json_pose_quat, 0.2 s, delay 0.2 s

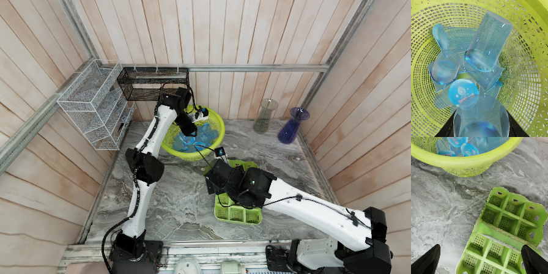R 236 -20 220, 61 16 -78, 33 -94 7, 94. L 482 122 189, 21 -30 -93, -87 -49 -4, 44. Camera -51 28 799, 63 4 -77, 6 -100 0
{"right": {"position": [0.236, -0.020, 0.220], "rotation": [0.024, -0.928, -0.170, -0.331], "gripper": 0.094}, "left": {"position": [0.482, 0.122, 0.189], "rotation": [0.078, 0.846, -0.498, 0.173], "gripper": 0.044}}

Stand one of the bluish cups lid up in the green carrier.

{"right": {"position": [0.253, 0.017, 0.247], "rotation": [0.068, -0.842, -0.115, -0.522]}, "left": {"position": [0.445, 0.103, 0.248], "rotation": [0.146, 0.916, -0.326, 0.181], "gripper": 0.000}}
